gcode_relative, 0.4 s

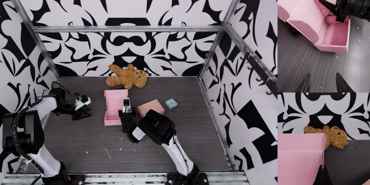R 425 5 108, 100 4 -1, 4 -100 0, 1. L 347 228 115, 21 -73 -65, -95 -31 5, 45. Camera -120 -52 878, 63 -2 -78, -1 -100 1

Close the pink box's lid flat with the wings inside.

T1 G91 G1 X0.3 Y-0.3 Z-0.5 A0.0 B0.3 C0.2 S0.0
T2 G91 G1 X10.3 Y1.8 Z-1.8 A-0.6 B-2.8 C-6.0 S44.7
